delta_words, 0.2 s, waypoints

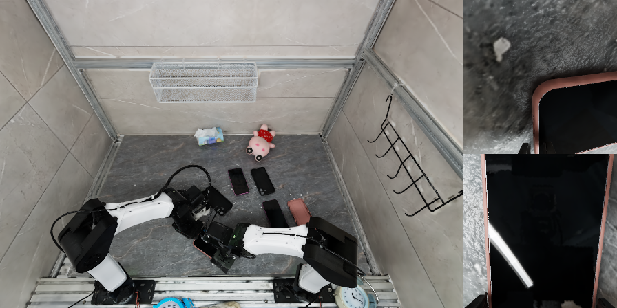R -23 863 233, -21 97 11, 53 2 85, 72. L -142 859 298, 20 97 -16, 82 -25 -52, 11. Camera 888, 0 77 64, 100 0 0

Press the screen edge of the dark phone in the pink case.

R right 22 down 19 near 8 tipnear 1 tipright 6 close 1 L right 1 down 2 away 1 tipaway 0 close 1
